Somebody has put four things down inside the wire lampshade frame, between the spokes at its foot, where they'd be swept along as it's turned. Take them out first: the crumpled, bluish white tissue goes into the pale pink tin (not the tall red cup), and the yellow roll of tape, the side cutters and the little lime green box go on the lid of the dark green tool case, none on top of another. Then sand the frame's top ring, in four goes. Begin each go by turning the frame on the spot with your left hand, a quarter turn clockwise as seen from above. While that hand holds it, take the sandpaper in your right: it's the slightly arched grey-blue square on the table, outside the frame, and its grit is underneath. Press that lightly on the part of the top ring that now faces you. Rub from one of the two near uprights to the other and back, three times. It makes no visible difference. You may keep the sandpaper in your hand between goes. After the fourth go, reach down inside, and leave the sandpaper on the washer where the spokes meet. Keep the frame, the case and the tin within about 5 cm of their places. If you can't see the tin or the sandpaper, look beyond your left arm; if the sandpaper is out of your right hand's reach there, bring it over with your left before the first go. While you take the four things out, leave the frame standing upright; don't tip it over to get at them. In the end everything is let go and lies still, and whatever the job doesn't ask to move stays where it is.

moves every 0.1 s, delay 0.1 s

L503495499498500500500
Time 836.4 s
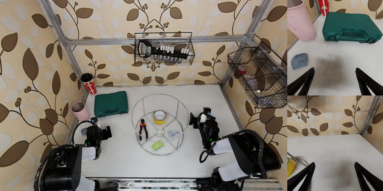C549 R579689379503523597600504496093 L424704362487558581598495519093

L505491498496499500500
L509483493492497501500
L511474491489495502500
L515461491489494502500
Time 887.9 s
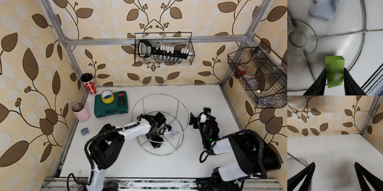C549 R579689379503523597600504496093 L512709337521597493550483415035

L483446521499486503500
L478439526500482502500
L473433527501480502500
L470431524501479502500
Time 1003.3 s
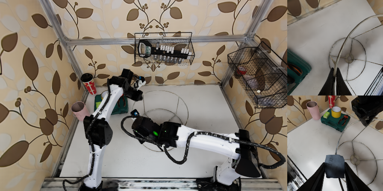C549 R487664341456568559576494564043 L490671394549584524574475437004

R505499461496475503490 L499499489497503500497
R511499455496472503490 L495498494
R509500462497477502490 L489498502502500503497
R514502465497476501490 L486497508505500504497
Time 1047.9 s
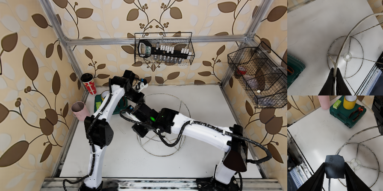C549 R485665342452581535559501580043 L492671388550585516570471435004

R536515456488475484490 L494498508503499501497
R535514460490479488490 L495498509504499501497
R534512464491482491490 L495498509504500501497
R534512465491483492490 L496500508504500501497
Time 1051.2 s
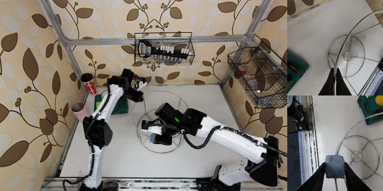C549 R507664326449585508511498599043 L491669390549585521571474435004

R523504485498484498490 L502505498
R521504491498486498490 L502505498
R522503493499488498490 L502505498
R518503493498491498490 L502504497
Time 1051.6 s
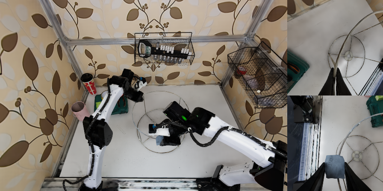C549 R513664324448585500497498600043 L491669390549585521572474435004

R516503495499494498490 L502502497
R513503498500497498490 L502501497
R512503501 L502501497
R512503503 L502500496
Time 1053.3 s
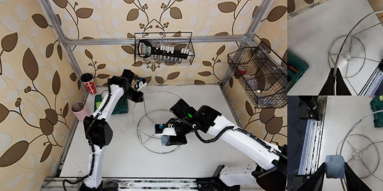C549 R519664324447585496491499600043 L491671391549585520572474436004

R504503507502503497490 L501499498
R503503507502502497490 L501498498
R503502507502502498490 L500498498
R503502507502502498490 L500498498
R502502507502502498490 L500498498
R502502507502502498490 L500498498
R502502507502502498490 L500498498
R502502507502502498490 L500498498
R502502507502502498490 L500498498
R502502507502502498490 L500498498
R502502507502502498490 L500498498
R502502507502502498490 L500498498
R502502507502502498490 L500498498
R502502507502502498490 L500498498
R502502507502502498490 L500498498
R502501506503498499490 L500498499
R502500505503493500490 L500498499
R513500507504488501490 L501498500
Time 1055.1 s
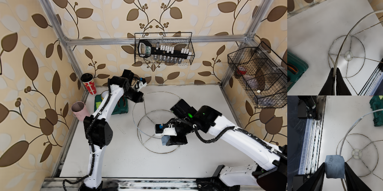C549 R519664324447585497491499600043 L491671391549585520572473436004

R523500508505483501490 L501498500
R529499511506481501490
R530499511506479502490
R521499507506483501490
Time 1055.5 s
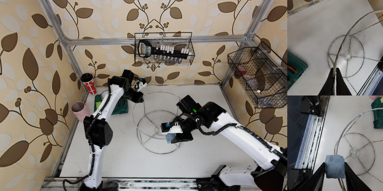C549 R526664327446584493482496598043 L491671390549585518572472436004

R515499508505483504490 L500499502
R512498510505484505490 L499498503
R512498512504486507490 L499499504
R508497512504487507490 L499498504
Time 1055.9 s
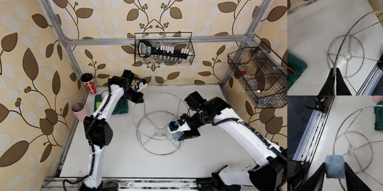C549 R533664329445583488472495596043 L491671389549585517571472435004

R505497512505488506490 L499498505
R502496512506490506490 L499498505
R501496513506492505490 L499498505
R501496514506493505490 L499498504
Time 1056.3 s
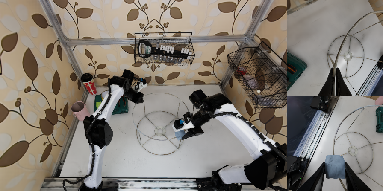C549 R537664331443580483466496594043 L491671389549585517571472435004

R500496516506493506490 L499498504
R499496516507494506490 L500498504
R497496514507495505490 L500498504
R495496513507497504490 L500498504
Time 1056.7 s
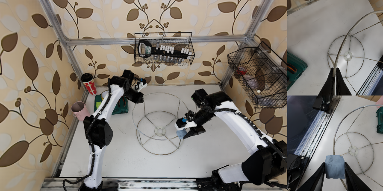C549 R539664332442579480464497593043 L491671389549586517571473435004

R494496512507497503490 L500498503
R494496512507497503490 L500498503
R494496513507497503490 L500498503
R494496512507498503490 L500498503
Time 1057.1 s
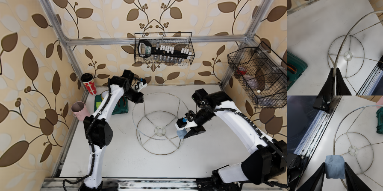C549 R539664332442579480463496593043 L491671389549586518571473435004

R494496511506498503490 L501498502
R495497509505499503490 L502499502
R495497508504499503490 L502499501
R495497506503500503490 L503499500
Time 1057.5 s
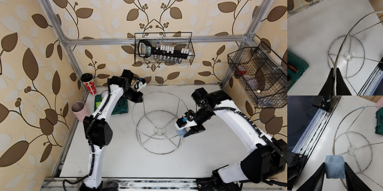C549 R539664333443580481461494592043 L490671390548585519572473436004

R496497504502500503490 L503500499
R496497503502500503490 L503500498
R497498502 L502501498
R497498501 L501501498
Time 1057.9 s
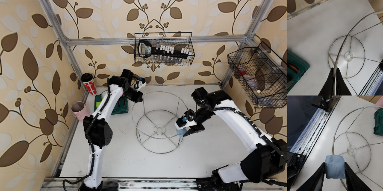C549 R539664334442580483461492592043 L490670391548585520572474436004

R497498500 L501501497
R498498499 L502501497
R498498498 L502501497
R499499497 L502501497
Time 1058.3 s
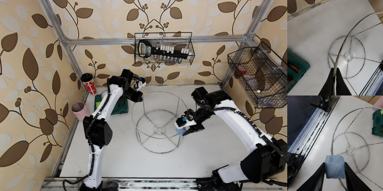C549 R538664336441580484461489591043 L489670391548585521572475436004

R500499496 L502501497
R500499494497500500490 L502501496
R501500493497500499490 L501501497
R502500494497500499490 L500502497
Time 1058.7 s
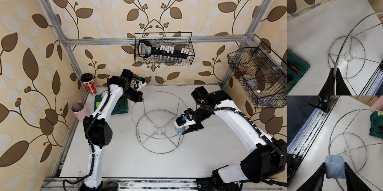C549 R537663337440579486461487591043 L490670391549585521572475436004

R502500494497500499490 L500502497
R502500495 L500502497
R501500496 L500502497
L500502497
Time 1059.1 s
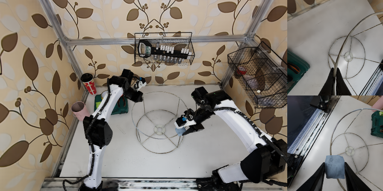C549 R538663335441579484461489591043 L490670391549585521572475435004

L500502498
L500502498
L500502498
L500501498
R494502496496508500490 L500501498
R487505492492515499490 L500501498
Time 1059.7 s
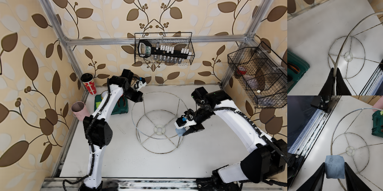C549 R538664335441579483462491592043 L490670391549585520572474435004

R475504490492522500490
R466503492493525501490
R462500497495525503490 L501500502
R461500504497525505490 L500500503
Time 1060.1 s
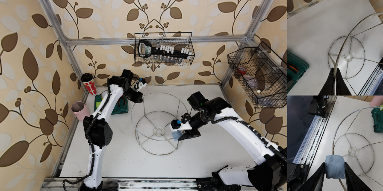C549 R531664328438577486476498597043 L490671390548585519571474434004

R461500510499525505490 L500499503
R461499514501525506490 L500499503
R460498518502525507490 L500499502
R460497521503526507490 L501499502
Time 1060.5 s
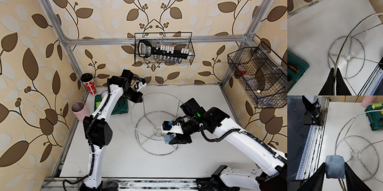C549 R521664325434575495494502600043 L490671390549585519571474435004

R460497524504526508490 L501499502
R458498527505527508490 L502499501
R460499528506527507490 L502500500
R460500529506527506490 L503500499
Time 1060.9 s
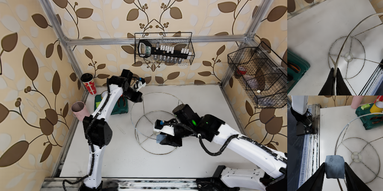C549 R512663326432573508513502599043 L489671391548585520572475435004

R461500530505527505490 L503500499
R463500531505527504490 L503500498
R463500533504526504490 L503501496
R462502534504526504490 L504501495
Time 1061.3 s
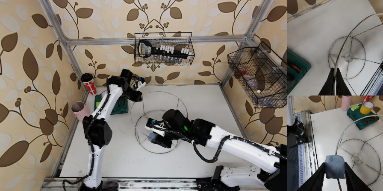C549 R503663328434572522532501595043 L489670392548585522572475436004

R466504535502526502490 L504501494
R467506536501527500490 L505502492497501499497
R469506538500527499490 L505502491496501499497
R471507539499528498490 L506502489495501499497
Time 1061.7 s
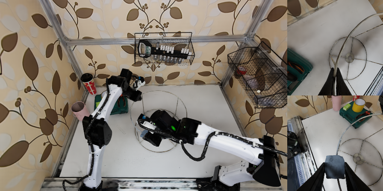C549 R494664333440574531549503587043 L488670394548585524573477435004

R476505538499526498490 L506501487495501499497
R480504536500524498490 L506502487495502499497
R484503533502521499490 L505501488495502499497
R489502527504516500490 L503501489496503499497
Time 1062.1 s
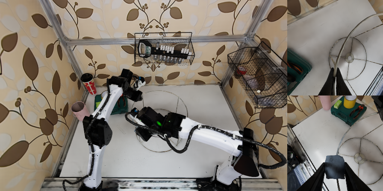C549 R487665340450578537564506576043 L489671393548585524573476436004

R489501525504512501490 L501500491497503500497
R490500524505510501490 L500499494
R487499524505509501490 L500499494
R488498523506509501490 L499499496
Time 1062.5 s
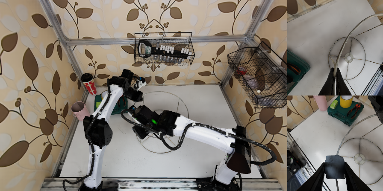C549 R485665342452579538569507572043 L490671392549585522573475436004

R490499522506508501490 L499499497
R493501518505506500490 L498499498
R495503514504504499490 L498500499
R495505512504503499490 L498502499
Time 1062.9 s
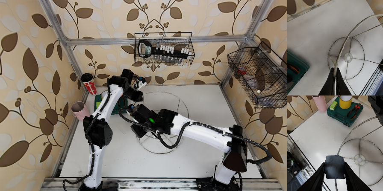C549 R483664343453579538570507571043 L490670391549585521572474435004

R495505512504504499490 L498502500
R496506513504504499490 L499502500
R496505513504504499490 L499502500
R496506513504504499490 L499502501
R500500500500500500490 L499502501
L499502501
L499502501
L499502502
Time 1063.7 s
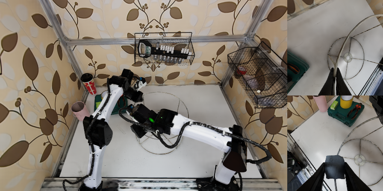C549 R483664342452580537569508572043 L490670391549585520571474435004

R501501502 L499502502
R501501502 L499502502
L499502502
L499502502
L499502502
L499502502
L499502502
L499502502
L499502502
L499502501
L499502501
L498502501
L498502501
L499502500
L499502501
L499502501
L499502501
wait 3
R505507491501492497490
R511513481501484495490
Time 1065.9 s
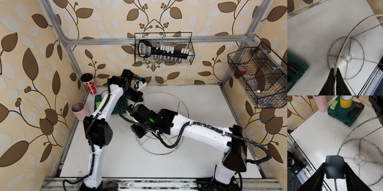C549 R483664342453580538569507572043 L490670391550585519571473435004

R519513472500477492490
R525512464498472490490 L498498500
R532512460495469487490 L498497501
R537512457493466486490 L497497502503501500497
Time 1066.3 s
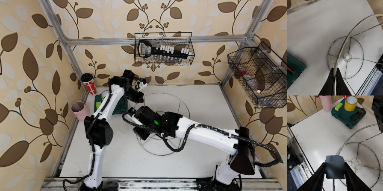C549 R486664340449578537558500581043 L492671389550585517572471437004

R540510458492465486490 L494497505504501501497
R541508458492465487490 L494497506505501501497
R541506459492467490490 L495496506505501501497
R541505459493469492490 L495495506505501501497
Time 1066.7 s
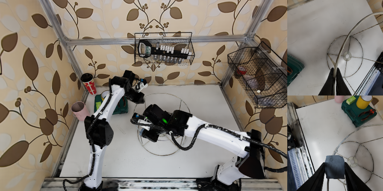C549 R495665335448582525535494593043 L492672388550585515571469437004

R544505461493471494490 L496495506505501501497
R544506462492471495490 L496495506505501501497
R545506466492472495490 L497495507505501501497
R545506469493472495490 L498495507505501501497
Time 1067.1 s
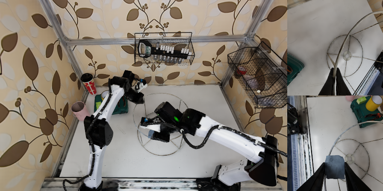C549 R505664332446582516515491598043 L492672388550585515571469437004

R545507470494472495490 L499495507505501501497
R546508471494473495490 L499495506505501501497
R541504474495473497490 L500495506504500500497
R533497477496473502490 L502495506504500500497
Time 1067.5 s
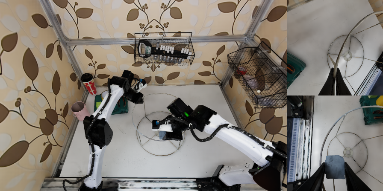C549 R518666333449586508498490599043 L491671388550585516571471436004

R532496479496473504490 L502496506503500500497
R531495481496474505490 L502496505503499499497
R520495478495478505490 L502497505
R518495478494481505490 L502499504
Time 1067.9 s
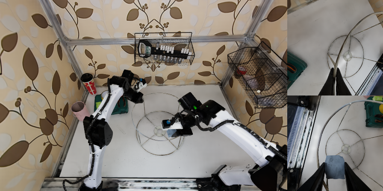C549 R528666336447585503481485597043 L490671389549585517571472436004

R516496479493484504490 L502499504
R518497481491486504490 L502499503
R516498482490488503490 L502499503
R513498480490490501490
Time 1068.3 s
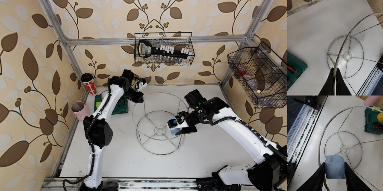C549 R531665338442581498471481594043 L491670390550585518572472436004

R513499480490492499490
R514499481491494498490
R515500482491495498490
R516500484491496497490 L498500498
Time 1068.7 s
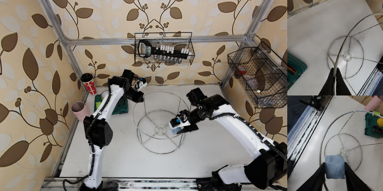C549 R532665339440580495466480592043 L491670390550584520572472437004

R517501484490497497490 L498501497
R516501483490497496490 L497501496
R515501482490499496490 L497502495499503501497
R514501481490500495490 L497501495499503502497
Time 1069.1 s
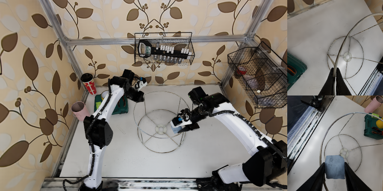C549 R533664340438578493464480591043 L492670391550584520573472437004

R513501481490500495490 L497501495499503502497
R513501481490501495490 L497501495499503502497
R513502481490501494490 L497501495499503502497
R513502481490501495490 L497501495499503502497
R513501481490501495490 L497501495499503502497
R513502481490501495490 L496501495499503502497
R513502481490500495490 L496501495499503502497
R512501481490500495490 L496501495499503502497
R507501485490500495490 L496501495499503502497
R502501489490501494490 L496501495499503502497
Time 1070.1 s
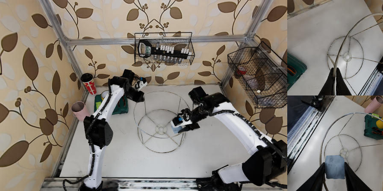C549 R534664340438578493464480591043 L492670391550584521573472437004

R495500493490501495490 L496501495499503502497
R490499498492501495490 L496501495499503502497
R487498502494500497490 L497501495499503502497
R483494503495500500490 L500502495
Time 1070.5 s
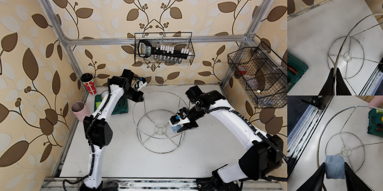C549 R532666342443582489464487592043 L490670391550584521572474436004

R487493500497500501490 L503502494
R489490497497500503490 L505504494497500499497
R491480494498500505490 L505503495497499499497
R492472493498499505490 L505503496497499499497
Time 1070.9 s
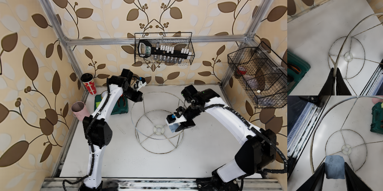C549 R531668343446584488464490593043 L490670391549585521571475434004

R492467492498499505490 L504503496497498499497
R493466489497499505490 L502503497497498499497
R494475487496499505490 L502503497497498499497
R494483486495498505490 L502500498
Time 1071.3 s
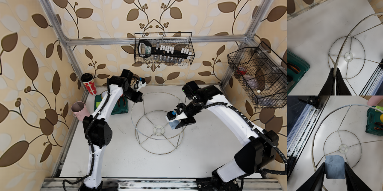C549 R531661344446583491465487593043 L489671391549585520571474435004

R498488483494498505490 L502499499
R503488481495498506490 L502499499
R508488479495498507490 L502499499
R511488475496497508490
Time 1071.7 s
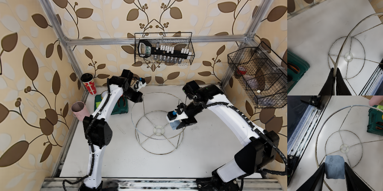C549 R532662343447584489465490593043 L490671391548585520572474435004

R511485474497497510490
R508484473497496511490
R501483477497496511490
R495484482497496510490
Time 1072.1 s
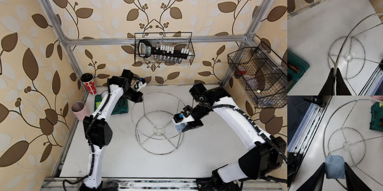C549 R539662339447584489466490593043 L490671391548585520572474435004

R491488484497496510490
R491491485497497510490
R491494485497497510490
R491493488499498510490
